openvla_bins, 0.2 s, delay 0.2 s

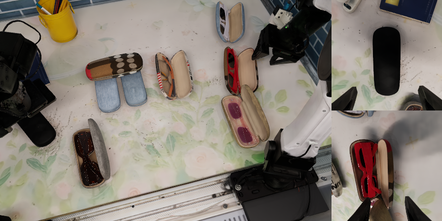R 266 -140 775, -30 36 88, 94 23 23, 48. L -334 9 691, -22 28 93, 71 -60 35, 89. Camera 694, -1 -51 -86

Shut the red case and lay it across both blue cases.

128 130 132 128 128 127 131 128 128 128 128 128 128 255
